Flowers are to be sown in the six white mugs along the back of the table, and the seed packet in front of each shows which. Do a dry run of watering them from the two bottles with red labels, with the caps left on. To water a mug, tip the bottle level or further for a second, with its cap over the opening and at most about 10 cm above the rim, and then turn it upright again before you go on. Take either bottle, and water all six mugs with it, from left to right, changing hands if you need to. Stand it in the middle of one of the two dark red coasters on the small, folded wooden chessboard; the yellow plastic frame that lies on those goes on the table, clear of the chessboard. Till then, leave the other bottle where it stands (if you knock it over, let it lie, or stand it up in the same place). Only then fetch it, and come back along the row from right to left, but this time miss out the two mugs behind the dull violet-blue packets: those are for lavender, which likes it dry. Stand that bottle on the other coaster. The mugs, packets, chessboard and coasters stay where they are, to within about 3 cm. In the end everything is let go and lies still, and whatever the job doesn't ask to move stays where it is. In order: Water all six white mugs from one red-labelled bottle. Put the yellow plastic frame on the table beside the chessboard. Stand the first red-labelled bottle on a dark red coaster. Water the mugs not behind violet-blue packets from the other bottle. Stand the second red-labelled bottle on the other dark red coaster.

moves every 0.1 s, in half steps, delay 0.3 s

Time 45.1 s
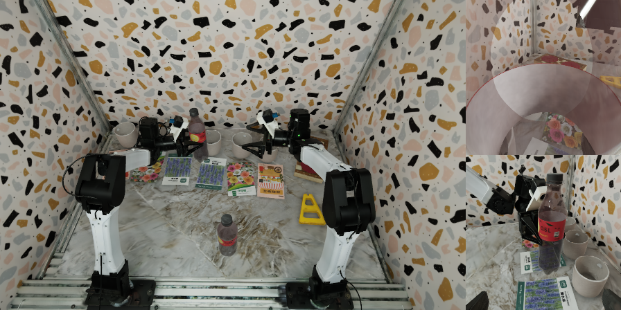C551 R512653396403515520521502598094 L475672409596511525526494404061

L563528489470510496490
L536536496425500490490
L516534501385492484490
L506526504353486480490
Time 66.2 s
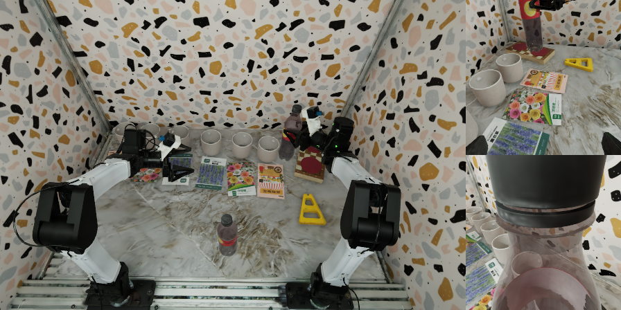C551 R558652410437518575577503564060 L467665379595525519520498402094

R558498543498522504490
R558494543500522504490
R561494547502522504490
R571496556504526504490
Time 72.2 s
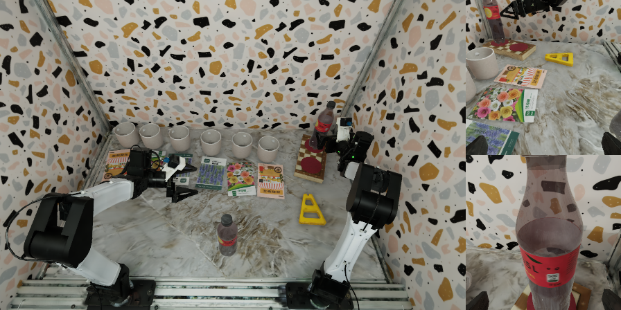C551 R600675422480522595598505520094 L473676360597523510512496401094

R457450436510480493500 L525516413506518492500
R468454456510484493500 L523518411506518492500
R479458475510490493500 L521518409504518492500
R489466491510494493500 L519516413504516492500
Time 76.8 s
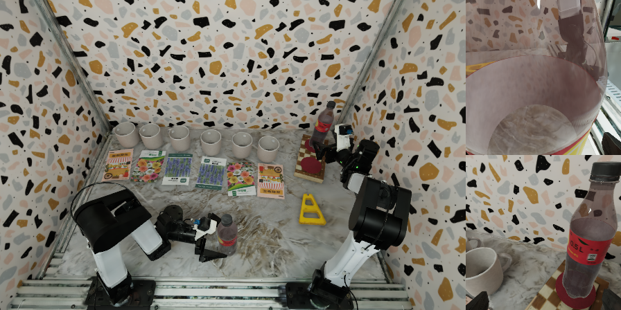C551 R591668408468519593595501532094 L500693318598513487487498401094

L507500512
L507500510
L504500508
L502500506
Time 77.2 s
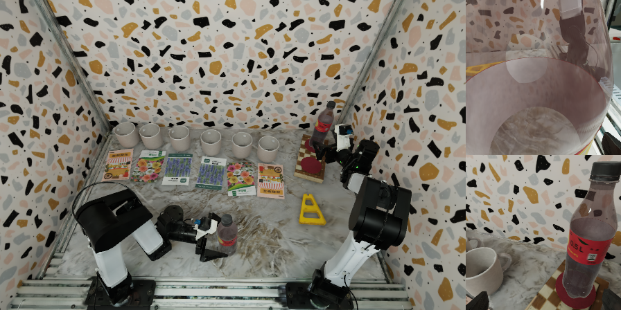C551 R591668408468519593595501532094 L500693319598512487488498401094

hold
hold
hold
hold
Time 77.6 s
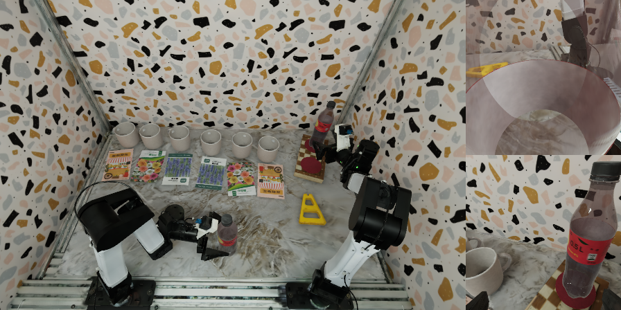C551 R591668408468519593595501532094 L501693320599512488488499401094

L500500500498500500460
L500500500500500500460
L500500500500500500462
L500500500500500500476
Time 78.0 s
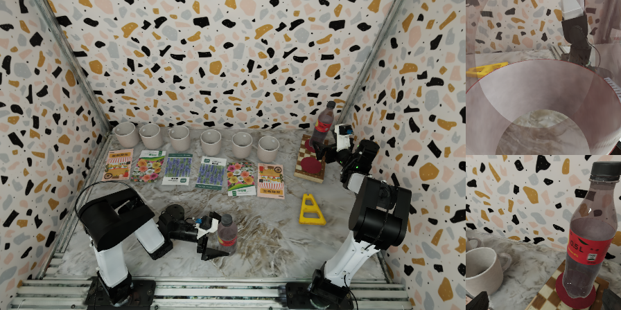C551 R591668408468519593595501532094 L501693320599512488488499401076

L500502500500500500477
L500500500500500500477
L500472500
L502442502
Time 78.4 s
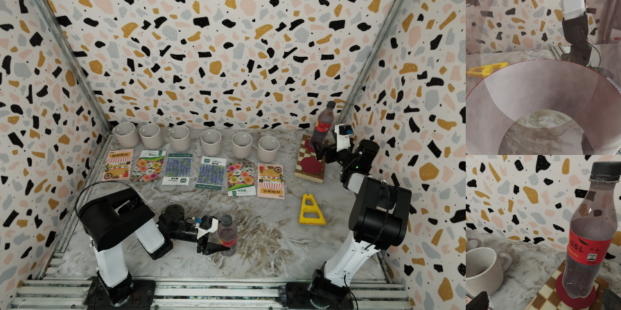C551 R591668408468519593595501532094 L501693320599512488488499401061

L513422519500500498490
L526414537
L533432546496500498490
L520466529490500503490
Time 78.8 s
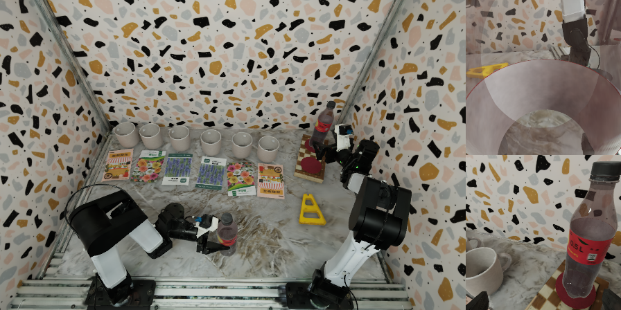C551 R591668408468519593595501532094 L502686320599510488488501401061

L522476535492500502490
L528474545494502502490
L541464564
L531474548
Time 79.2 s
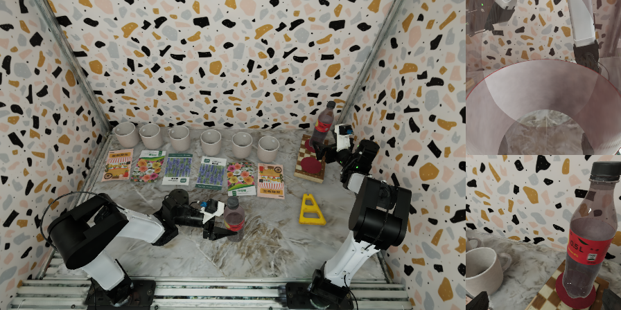C551 R591668408468519593595501532094 L507678327599509489489500401061

L531488546
L535496548494502504490
L544492566
L531490550
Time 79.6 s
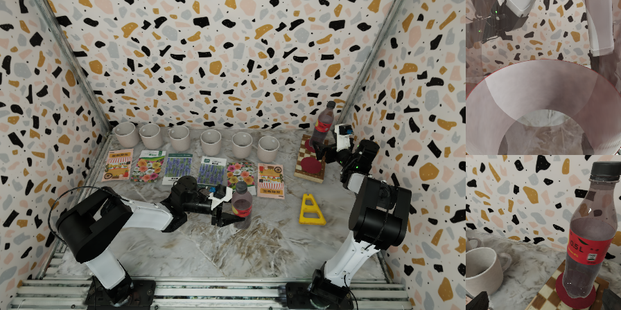C551 R591668408468519593595501532094 L513673336599508490490500400061

L531490550
L533494554500502502490
L544492568500500502490
L531494552
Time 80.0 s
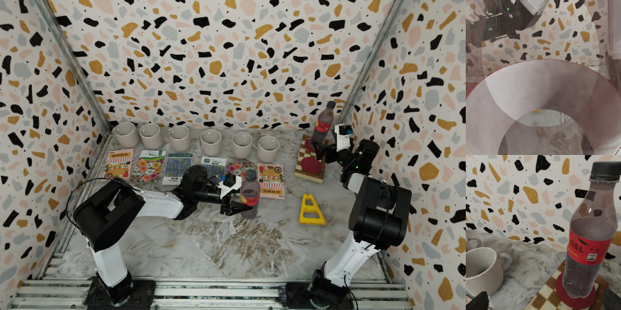C551 R591668408468519593595501532094 L519673346599510491491499400061

L531496550
L533496556
L544494572502500502490
L529494555
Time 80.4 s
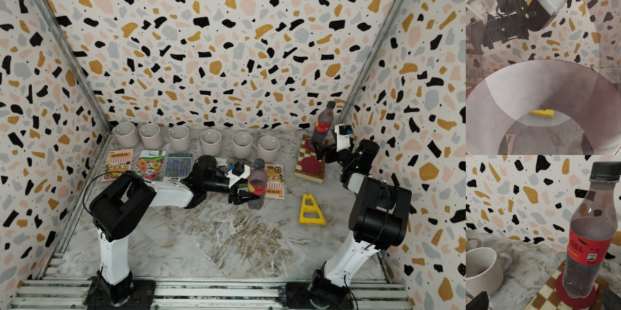C551 R591668408468519593595501532094 L526673355599510492492498400061

L529496553500500502490
L533498556500500504490
L542498572
L529498555
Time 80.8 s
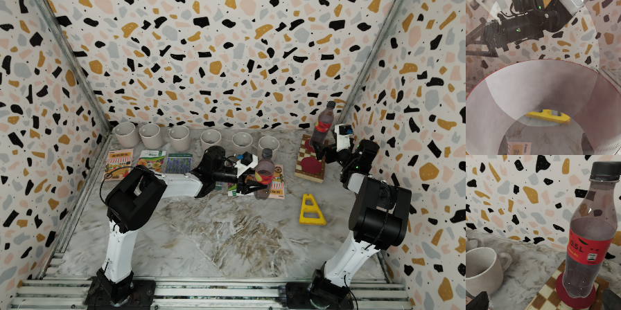C551 R591668408468519593595501532094 L532673365599511493493497400061

L527502555498498502490
L531502558496498502490
L542498572494496502490
L529500555494496502490
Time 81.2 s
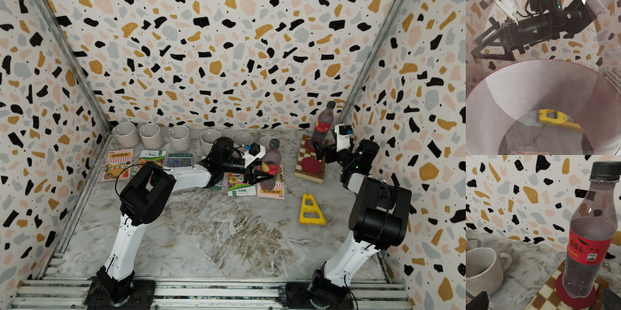C551 R591668408468519593595501532094 L538673375599511494494497400061

L525502557484494503490
L529504565476492503490
L538500576472492501490
L521504553430488504490
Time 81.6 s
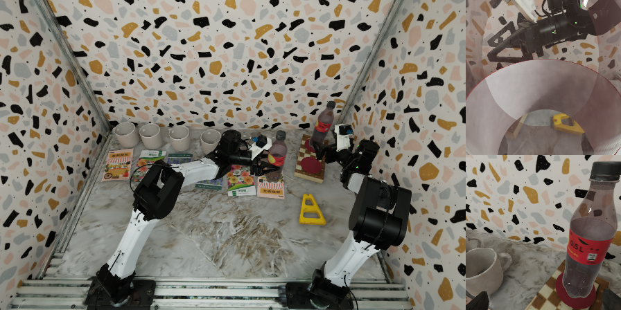C551 R591668408468519593595501532094 L545673385599511495496495400061

L505506528388486508490
L494506508354484508490
L496496506340484505490
L498492506334482503490
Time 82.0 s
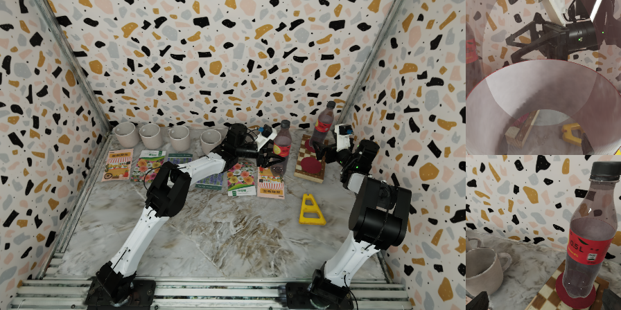C551 R591668408468519593595501532094 L550674393599511497501470404061

L498490506332482503490
L496490506330480503490
L498488506330480501490
L498488506378486501490
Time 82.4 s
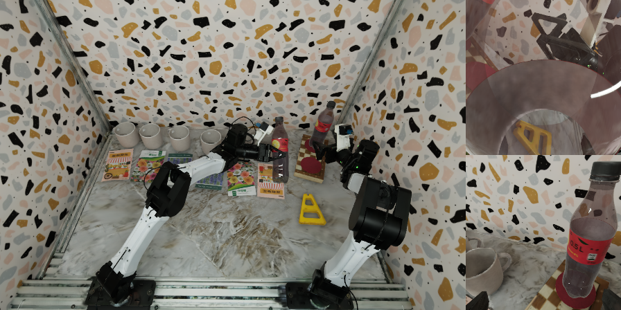C551 R591668408468519593595501532094 L550676393599513497510412454061

L498488506426490500490
L498488506464496498490
L498488506484498499490
L498488506494498498490
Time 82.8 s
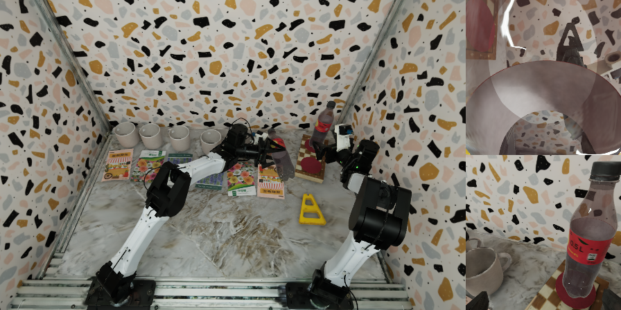C551 R591668408468519593595501532094 L550676392599513497513403519060

L498488506
L498488506
L498490506
L498494504
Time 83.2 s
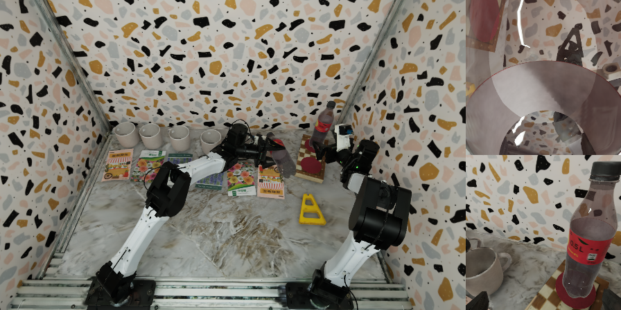C551 R591668408468519593595501532094 L550676392599513498513405527060

hold
hold
hold
L500502498548506499490
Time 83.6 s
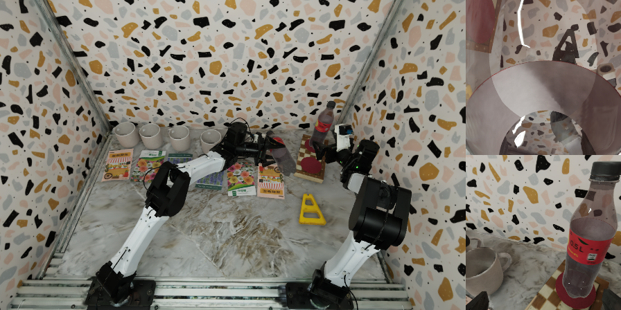C551 R591668408468519593595501532094 L549674393599512498512404527060

L500502498596510499490
L500502498636514497490
L500502498656516498490
L500502498666518497490
L500502498672518497490
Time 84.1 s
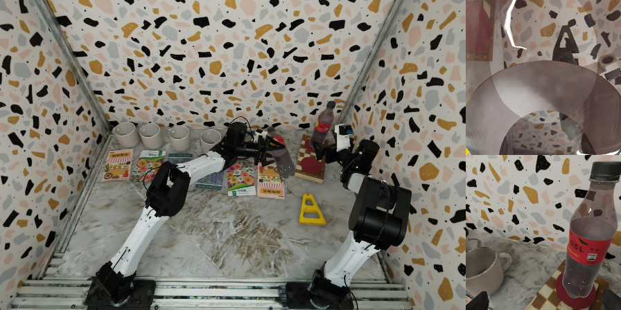C551 R591668408468519593595501532094 L549674394599512498512401495060

L500502498674518497490
L500502498676520497490
L472502507642512498490
L443502517606504500490
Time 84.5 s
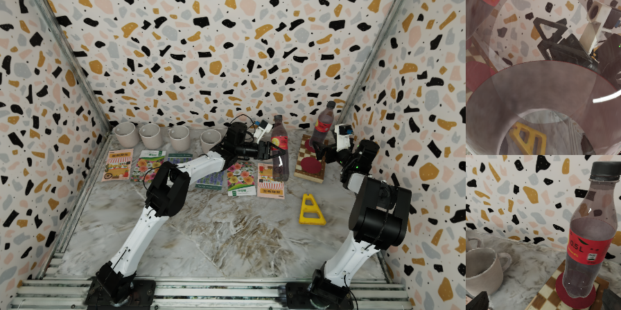C551 R591668408468519593595501532094 L549674394599512498507433426060

L437502517568498500490
L425474520544494498490
L429432514534494492490
L438408505529496488490
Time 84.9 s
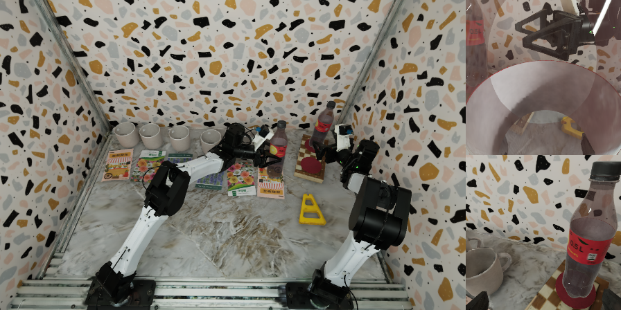C551 R591668408468519593595501532094 L544683397599517501504480402060

L456404500525498487490
L464420496515498487490
L467440490505500490490
L469452488500500492490
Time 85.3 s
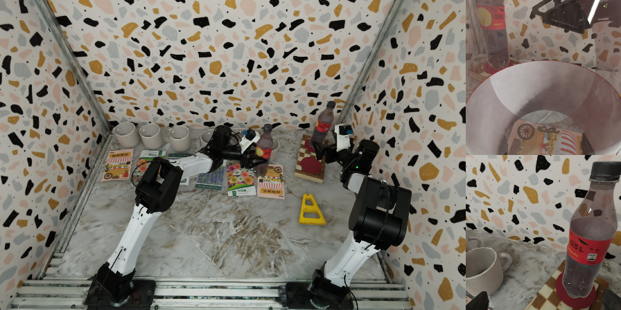C551 R591668408468519593595501532094 L533681401598517507509488401060

L471450490498500492490
L473444489498500492490
L477438487500500492490
L479436487499500490490
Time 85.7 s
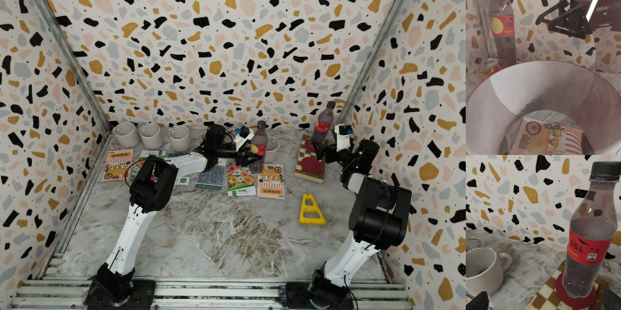C551 R591668408468519593595501532094 L529682402598516510512486402060

L479438487499502490490
L481442487502502492490
L485446487455496486490
L491446482411492483490
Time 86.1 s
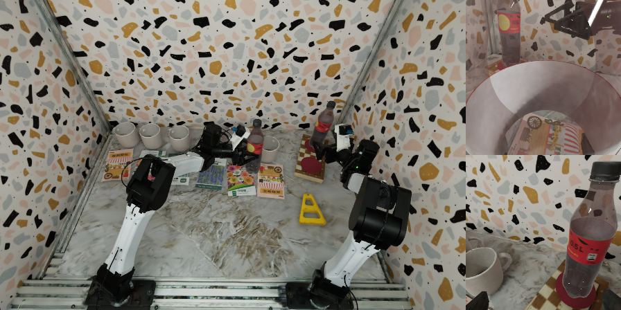C551 R591668408468519593595501532094 L526681403598516512514483403060

L495446482373488477490
L497446482354486476490
L497446482344484474490
L497446482340484472490
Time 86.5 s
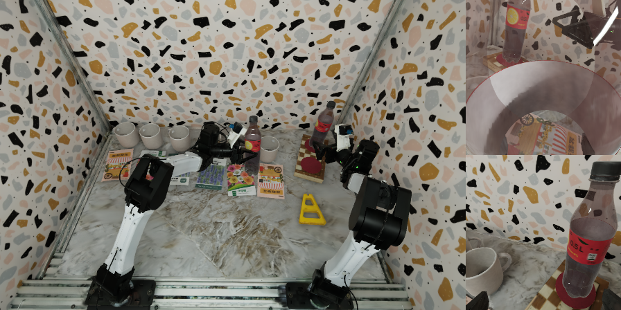C551 R591668408468519593595501532094 L524681403598515512518451415061

L497446482336484473490
L497446482336484473490
L497446482383490478490
L497446482431494484490
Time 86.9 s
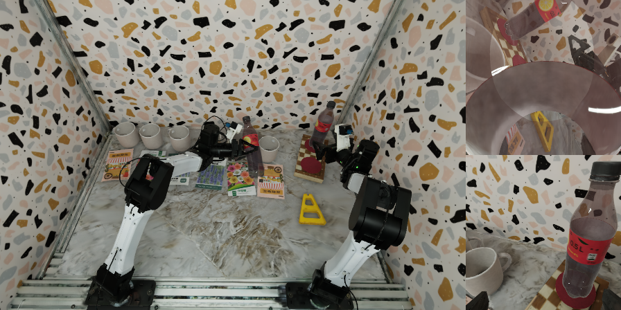C551 R591668408468519593595501532094 L525681403598515512518404477061

L497446482469500490490
L497446482487502491490
L497444482498502492490
L497446482502504492490
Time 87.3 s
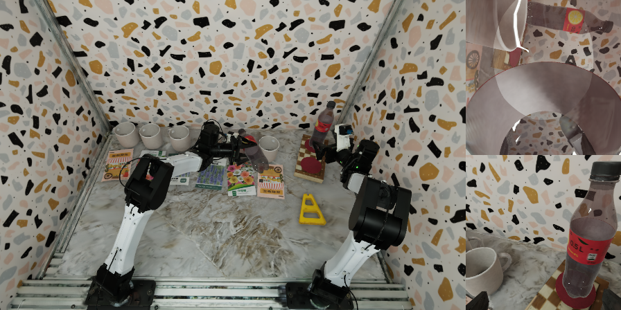C551 R591668408468519593595501532094 L525682402598515512511404527060

L497448486508504494490
L499460490508504496490
L500484494506502498490
L500504498
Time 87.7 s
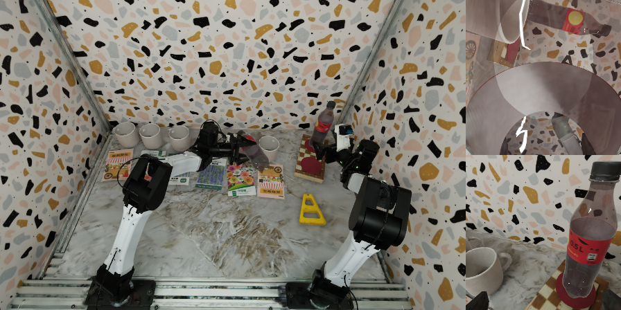C551 R591668408468519593595501532094 L524677401598513512509405530060

L500516500
L500516502
L500514502
L500512502
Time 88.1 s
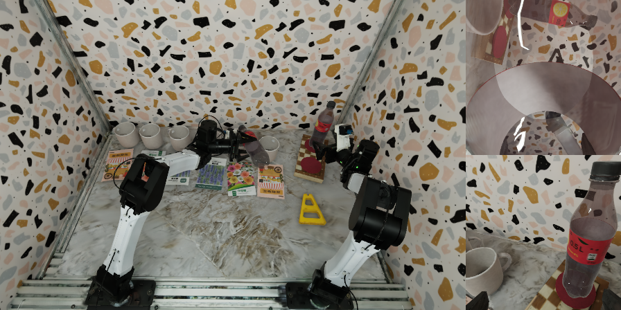C551 R591668408468519593595501532094 L524673400599511511508404527060

L500512502
L502512502
L500512502
L500512502
L500510502
L500510502544504508490
L500510502593510511490
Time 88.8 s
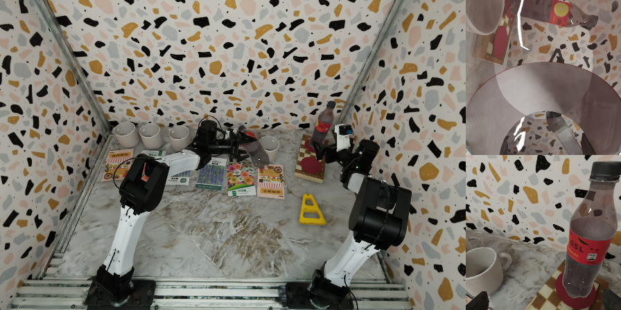C551 R591668408468519593595501532094 L524673400599511511508404527060

L500510502631512517490
L502510502651516518490
L502510502659516520490
L500510502665516519490
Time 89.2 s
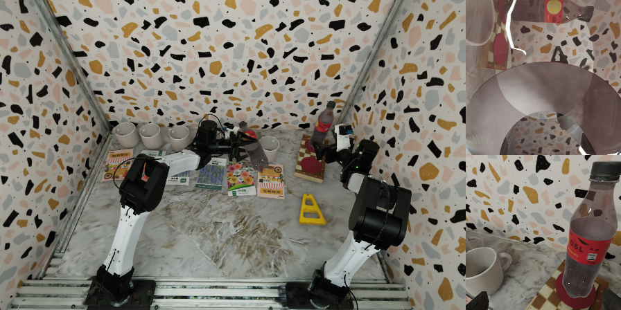C551 R591668408468519593595501532094 L524673400599511511511401503060

L500510502667516521490
L500510502669516521490
L472508507631510517490
L441508513593504515490
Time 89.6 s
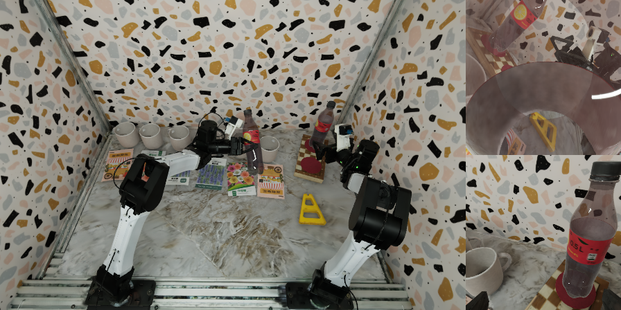C551 R591668408468519593595501532094 L524673401599511511515435426060

L417502518563498511490
L425478518542498506490
L425450516532498500490
L428438506526498499490
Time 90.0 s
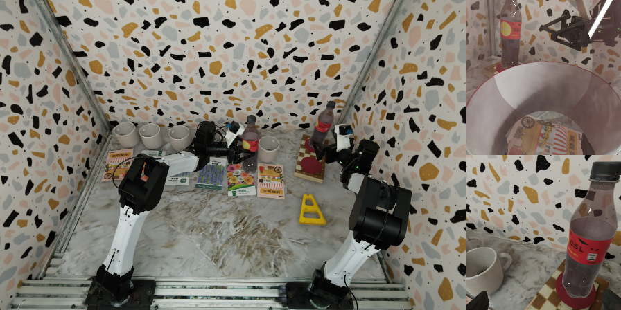C551 R591668408468519593595501532094 L518680402598515513515482403060

L422446500518498499490
L440456495512500499490
L434462502508498498490
L426468502504498498490
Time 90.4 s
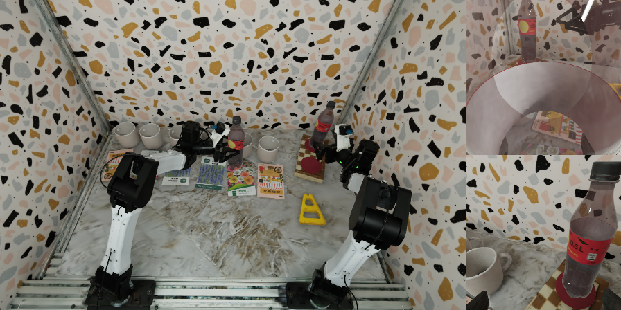C551 R591668408468519593595501532094 L505677406597515519520494402060

L418470500502496498490
L434464500
L432462500504496498490
L430464496504498498490
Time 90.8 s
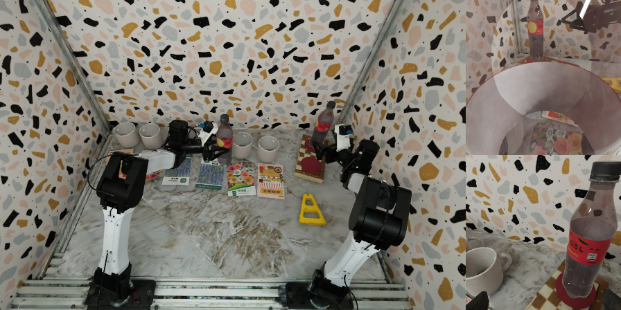C551 R591668408468519593595501532094 L493677408596515523523495403060

L420470494502496498490
L436472495
L432474498500496498490
L432474498500496498490
